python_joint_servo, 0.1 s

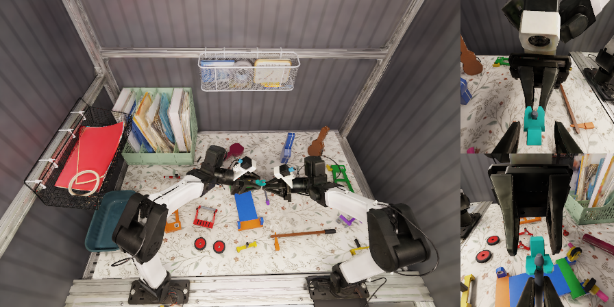R joints 12 89 46 8 -67 -32, 308 -77 175, 11 97 -23, 99 -12 -1, 7. L joints -29 100 66 -1 59 30, 308 -38 207, -5 -96 -27, -100 4 2, 33. Camera -107 67 894, 63 -1 -78, -2 -100 0
right.servo_j([0.215, 1.559, 0.798, 0.140, -1.163, -0.564])
right.gripper.move(0.007)
left.servo_j([-0.513, 1.740, 1.155, -0.016, 1.027, 0.531])
left.gripper.move(0.033)

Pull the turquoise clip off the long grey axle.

right.servo_j([0.215, 1.559, 0.799, 0.137, -1.164, -0.564])
right.gripper.move(0.000)
left.servo_j([-0.516, 1.742, 1.153, 0.000, 0.999, 0.502])
left.gripper.move(0.000)
